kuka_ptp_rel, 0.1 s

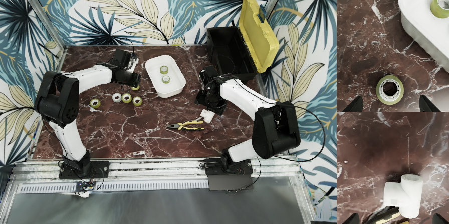R joints 18 80 52 -52 6 48, 253 -237 84, 18 -4 -98, -49 -87 -5, 79. L joints -24 107 72 -20 -1 -1, 430 118 75, 50 -21 -84, -39 -92 0, 64. Camera -174 -34 842, 47 -2 -88, -3 -100 1

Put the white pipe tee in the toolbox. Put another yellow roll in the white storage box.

R: PTP_REL {A1 -0.09, A2 -0.21, A3 -0.25, A4 0.23, A5 -0.10, A6 -0.16}
R: GRIP(79.8)
L: PTP_REL {A1 0.09, A2 -0.08, A3 -0.20, A4 0.21, A5 0.24, A6 0.06}
L: GRIP(64.2)
